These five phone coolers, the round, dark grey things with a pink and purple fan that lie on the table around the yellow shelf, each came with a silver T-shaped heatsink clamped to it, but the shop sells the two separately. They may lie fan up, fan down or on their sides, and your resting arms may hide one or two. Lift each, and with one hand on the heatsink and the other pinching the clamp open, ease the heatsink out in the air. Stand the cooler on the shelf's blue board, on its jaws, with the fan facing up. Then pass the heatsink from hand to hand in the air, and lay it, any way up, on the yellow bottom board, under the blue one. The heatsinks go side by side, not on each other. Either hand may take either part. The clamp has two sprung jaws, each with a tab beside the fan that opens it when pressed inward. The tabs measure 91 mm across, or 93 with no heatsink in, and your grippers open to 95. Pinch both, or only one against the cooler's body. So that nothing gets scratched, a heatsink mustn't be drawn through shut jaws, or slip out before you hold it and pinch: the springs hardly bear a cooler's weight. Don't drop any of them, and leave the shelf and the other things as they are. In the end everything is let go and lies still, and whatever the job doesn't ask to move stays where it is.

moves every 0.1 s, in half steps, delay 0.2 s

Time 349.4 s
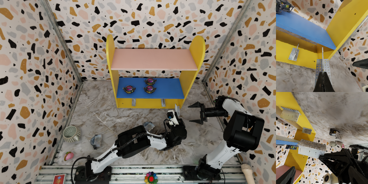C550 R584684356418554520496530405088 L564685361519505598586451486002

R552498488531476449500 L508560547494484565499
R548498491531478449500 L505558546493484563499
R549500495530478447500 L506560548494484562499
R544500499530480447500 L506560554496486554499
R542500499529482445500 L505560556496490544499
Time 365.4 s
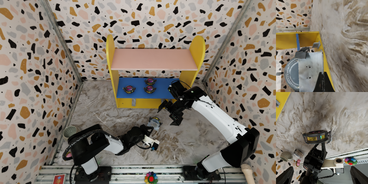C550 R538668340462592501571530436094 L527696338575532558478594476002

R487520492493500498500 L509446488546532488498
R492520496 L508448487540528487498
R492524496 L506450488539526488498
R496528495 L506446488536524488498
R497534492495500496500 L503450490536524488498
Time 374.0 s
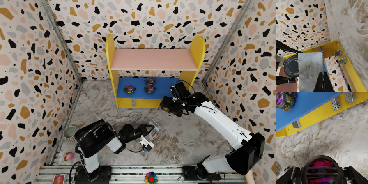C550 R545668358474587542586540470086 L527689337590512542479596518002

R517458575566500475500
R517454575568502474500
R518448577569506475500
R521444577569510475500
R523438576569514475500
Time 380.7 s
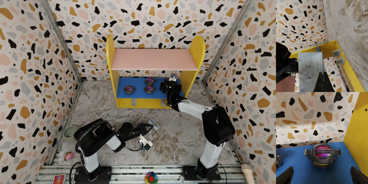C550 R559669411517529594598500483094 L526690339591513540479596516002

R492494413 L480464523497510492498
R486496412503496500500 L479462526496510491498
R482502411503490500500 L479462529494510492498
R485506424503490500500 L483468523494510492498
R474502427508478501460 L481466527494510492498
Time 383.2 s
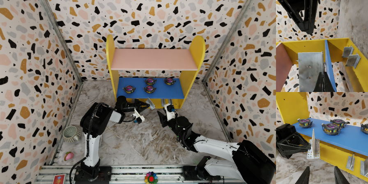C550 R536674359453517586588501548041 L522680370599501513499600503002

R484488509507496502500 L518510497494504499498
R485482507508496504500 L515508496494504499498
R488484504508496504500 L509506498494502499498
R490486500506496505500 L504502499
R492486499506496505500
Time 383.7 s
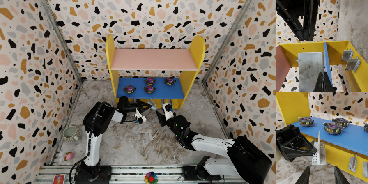C550 R534675360452518586587500549041 L525682370599500511499600502002

R492484499506496505500
R493486498507496502500
R493488498505496504500 L503502500
R496492498
R496498498
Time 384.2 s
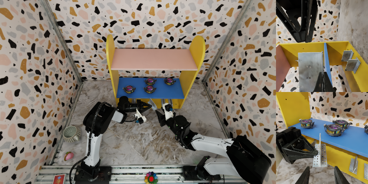C550 R534674360451516586587501549041 L525682370599500510500600501002

hold
R500504500
R502504499
R502504499
R502504499
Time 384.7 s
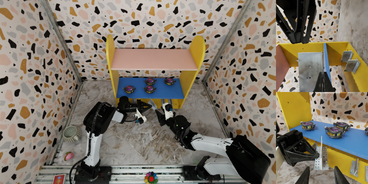C550 R533673360450514586587501550041 L525682370599500510500600500002

R502504499
R502504499
R502504499
R502504499
hold
R502504499
hold
R502504499
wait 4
R496506508498500497500
R491508517
R485508524
R483500528
R481484527
R482478526
R484478525
R487480525
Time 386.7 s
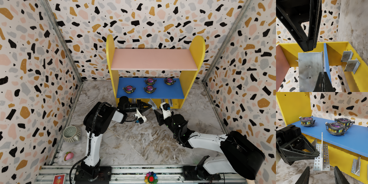C550 R531677363450518585586500550041 L525682370599500510500600500002

R487478525505502504500
R489476521505502504500
R492476516506500505500
R494478512505500504500
R494480512505500504500
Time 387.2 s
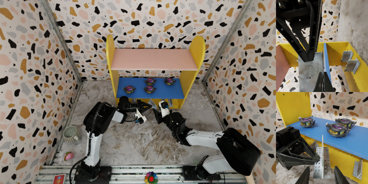C550 R530677365450518585586500550041 L525682370599500510500600500002

R493480510505500504500
R493480510505500504500
R494482509505500504500
R498486507
R500492503
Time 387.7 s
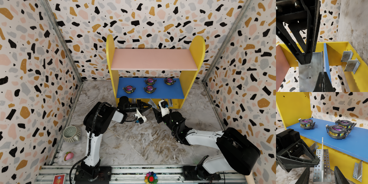C550 R529675366450517585586500550041 L525682370599500510500600500002

R498496501
hold
R500500500500500500460
R500500500500500500460
R500502500500500500482
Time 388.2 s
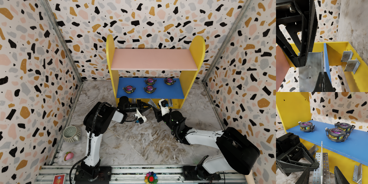C550 R529674367450515585586500550030 L525682370599500510500600500002

R499502498
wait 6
L500500500500500500521
L500502500500500500520
L500500500500500500515
hold
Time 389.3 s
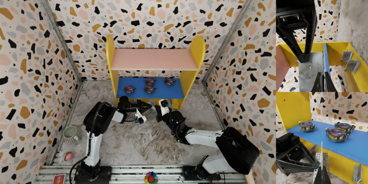C550 R529674367450515585586500550002 L525682370599500510500600500014

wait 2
L489502498
L478502497
L455502494
L434502490497500500500
R503500498500502500499 L421502485487494500500
R502502496500504500499 L426492479480490500500
R505508494501512502499 L440482470470484497514
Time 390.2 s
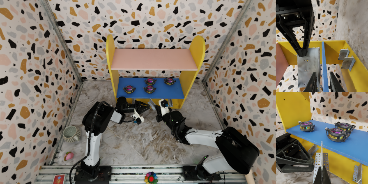C550 R529674367450515585586500550002 L520685370599502512499600497021

R507512490502518503499 L451478469463482498514
R505524484500522503499 L453488471456476498507
R508538484498526501499 L449496476450472500500
R510544487497528500499 L446504476447468500500
R511546492497530500499 L445506477444466500500
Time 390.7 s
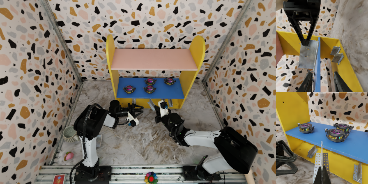C550 R528674365455513588589500545002 L510684364598505520499598478035

R512544496498530501499 L446510476444466500500
R512544499500532500499 L445514474444466500500
R511546504500532500499 L445516474444464500500
R509544508500532500499 L444520472443464498500
R506540518501532502499 L443522471443464498500
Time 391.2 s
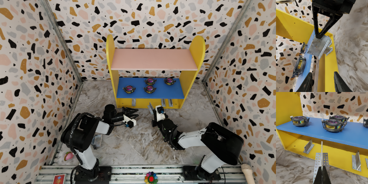C550 R527683363468514594595500533002 L502685359593514535505587451035

R501532524502532503499 L441524469443462498500
R497530532502532503499 L440526468443462498500
R497534535501532502499 L442528466443462498500
R497538540500532500499 L441534465442460499500
R497544542499530498499 L441538462442460499500
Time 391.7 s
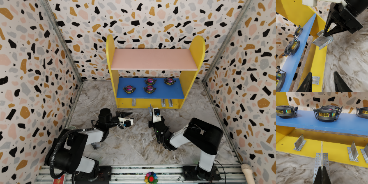C550 R526692367484515597599499517002 L493685354585525547518570431035

R498544547499526498499 L440540458442458499500
R499544551498522497499 L437542457442456499500
R502538549498516497499 L439544456443456498500
R508534550498512497499 L436546456443456498500
R511532547496510495499 L436548456443454498500
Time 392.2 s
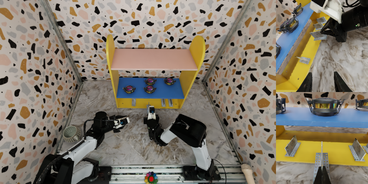C550 R522699376496514599600500504002 L484685348573538556536549420035

R508532547496506495499 L438546454446454498500
R502530546496502495499 L438540454449452499500
R501532544495500494499 L437534457450452498500
R500532546495498494499 L437526460453450498500
R498532544495498494499 L439518463456450498500
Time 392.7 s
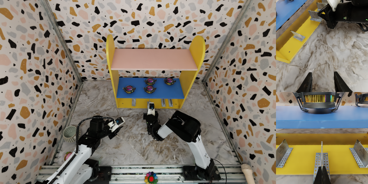C550 R524702385502514599600502498002 L475690341559554560556526421035

R497532542497498492499 L441510465462450499500
R497532540497498492499 L438510464463448498500
R496532531497498492499 L437512463464448499500
R497530525498498494499 L438512462464448499500
R496528518498498494499 L438510462466448501500
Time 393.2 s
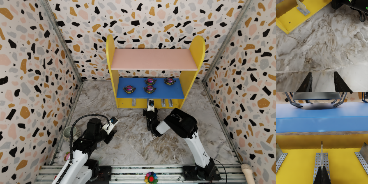C550 R524706393502514599600503498002 L465692334542569559576508436035

R497528515498498494499 L437508460467446503500
R500524510498498494499 L437508460470446503500
R502520509498498494499 L436508458471444505500
R502516506498500494499 L439508459474446505500
R502514506498500494499 L444504462476450505500
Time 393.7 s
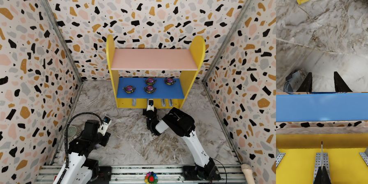C550 R524708396501513599600503499002 L455693328525580554592499460035

R501516504497500492499 L451504469481458505500
R501516504497500492499 L458502474485464504500
R501516504495500494499 L463502478488470504500
R502512503 L468502481491474504500
R501508502 L471500485491476504500
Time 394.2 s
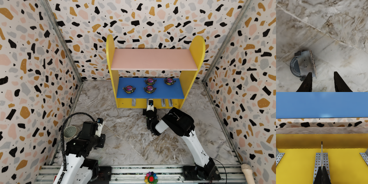C550 R524709396501513599600502499002 L447694322511587548599497484035

R500508500 L475500487494480505500
R499506498 L473498488495480504500
R500506497 L475498487495480504500
R500506497 L477496490495482504500
R500506497 L484496492498486504500
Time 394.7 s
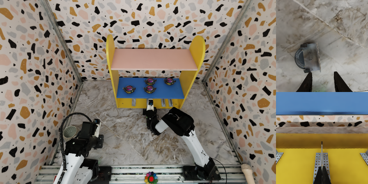C550 R524709397501514599600501499002 L444695320504590544600498495035

R500506497 L486496495500490503500
R500506497 L489498496500492503500
R502506499 L491498494500494503500
R502506499 L490498497501494502500
R500506497 L493496498
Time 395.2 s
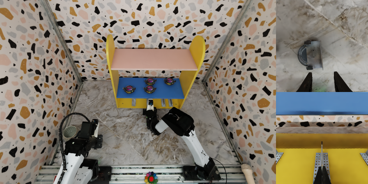C550 R524709397501514599600501499002 L442695319501591543600499500035

R500506497 L494496499
R500506497 L497496500
R502506499
R502506499
R502506499
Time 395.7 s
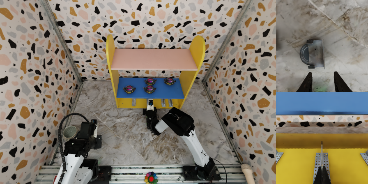C550 R524709397501514599600501499002 L441694319500590543600499502035

R500506497
R502506499
R502506499
R502506499
R502506499
R502506499
R502506499
R502506499
R502506499
R500506497
R500506497
R502506499
R502506499499500498525
R502506499499500498525
R500496500504500502517
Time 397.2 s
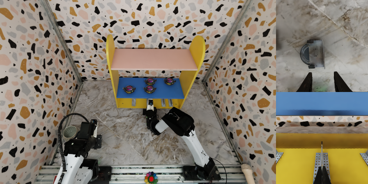C550 R524710397501515599600500499005 L441694319500590543600499502035

R495474504513500510500
R495468506514500512500
R495468506514500512500
R495466496514500512500 L504510505501498502500
R495468486511500512500 L506520511502496503500
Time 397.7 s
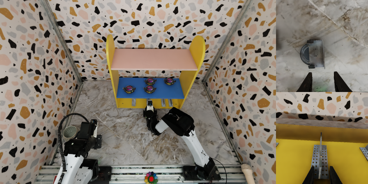C550 R524714396502520598600495499026 L441694319500590543600499502035

R499466466509500508500 L506540518502494503500
R498460448508502507500 L506560521501492504500
R494438439510502510500 L502568519498492504500
R491426442510502510500 L499556518500494503500
R496418455512504513500 L496542521
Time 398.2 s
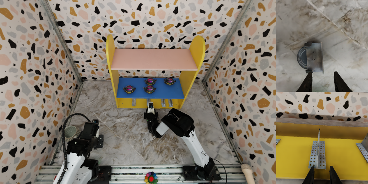C550 R525714390501519598600495500026 L442699320498590543600500503035

R500420467512508513500 L496534518
R503432475511508514500 L495532514
R503442478510508513500 L497534510
R504450479507506510500 L499536506
R504452482507506510500 L498536501
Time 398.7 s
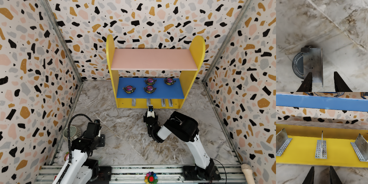C550 R524708382500517598600496501026 L442704324497590544600500505035

R502452483507506510500 L498534501
R501450484507504512500 L498534501497502500500
R502454486506504511500 L497532500
R500456490506504511500 L499530498496500501500
R501462494507506510500 L502528496
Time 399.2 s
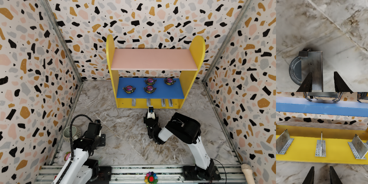C550 R524705378500517599600496501026 L442707325497589545600500506035

R500466497507504510500 L502526496
R502466499507504510500 L501524492
R502466499507504510500 L501522492
R502466499507504510500 L503522490
R499468498507504510500 L503522490
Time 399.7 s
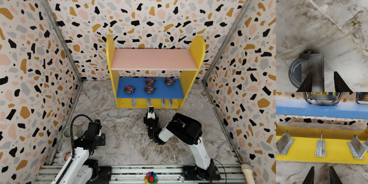C550 R524704378501517599600496500026 L442708326497589545600500506035

R499474498504502509500 L501518492
R499484498502502506500 L500510497
R500494500
hold
R500504500
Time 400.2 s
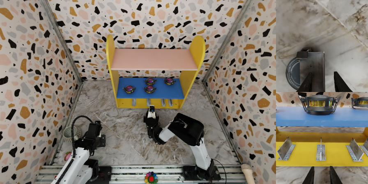C550 R524700377502514599600500498026 L442710325497590543600501506035

R500504500
R498504501
R500504500
R500504500
hold
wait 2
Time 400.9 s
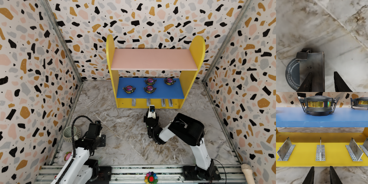C550 R524700377502514599600500498026 L442710325497590543600501506035

hold
hold
L500500497499500498465
L500500497499500498465
L500500497499500498486
